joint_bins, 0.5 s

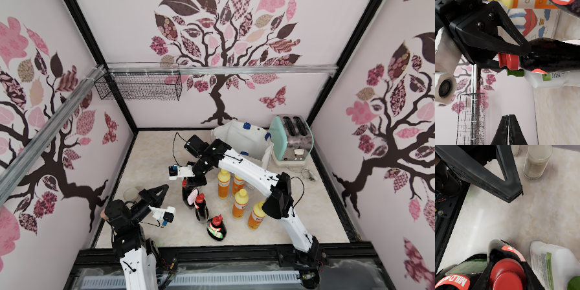R joints 54 131 136 -71 -28 -45, 241 166 190, -18 57 -80, 96 27 -3, 31. L joints 29 21 13 -2 64 99, 220 249 210, 80 -60 -8, -6 5 -100, 0. Camera -107 49 856, 64 -2 -76, -3 -100 0

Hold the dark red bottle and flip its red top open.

128 127 126 130 127 129 0 128 128 128 128 128 128 0
